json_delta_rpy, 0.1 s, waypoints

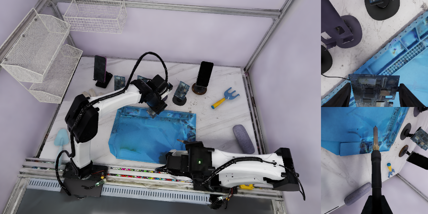R 114 -183 171, 67 -12 -74, 73 28 62, 11. L 340 -8 107, 30 -23 -92, -69 -72 -4, 62. Camera -127 -37 889, 50 2 -86, 8 -100 3

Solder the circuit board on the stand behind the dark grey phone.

{"right": {"position": {"x": 8.0, "y": -4.7, "z": 7.1}, "rotation": {"roll": -2.1, "pitch": -2.8, "yaw": -0.2}, "grip": 0.00}, "left": {"position": {"x": 61.0, "y": 5.1, "z": 65.1}, "rotation": {"roll": -11.1, "pitch": -7.9, "yaw": 10.1}, "grip": 0.62}}
